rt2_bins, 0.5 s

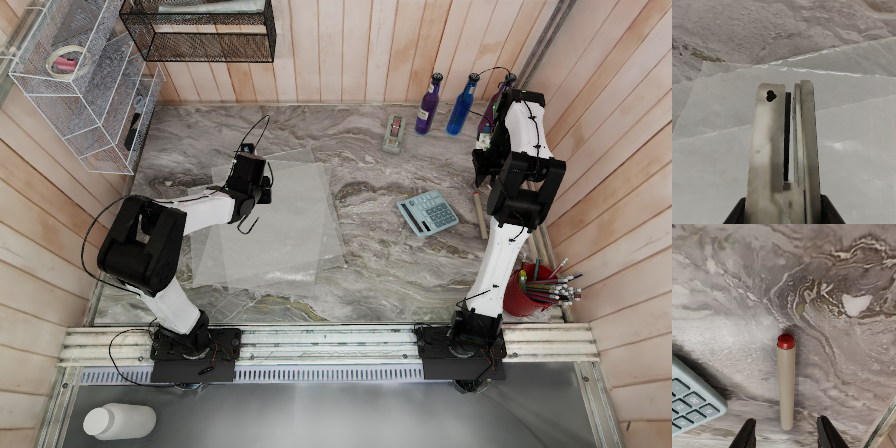R 397 -414 79, -18 0 -98, 0 -100 0, 33. L 407 198 57, 69 4 -72, 3 -100 -2, 39. Camera -165 -12 924, 46 -1 -89, -1 -100 0

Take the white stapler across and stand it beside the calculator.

0 128 128 128 128 128 128 167 118 103 149 151 88 82 255
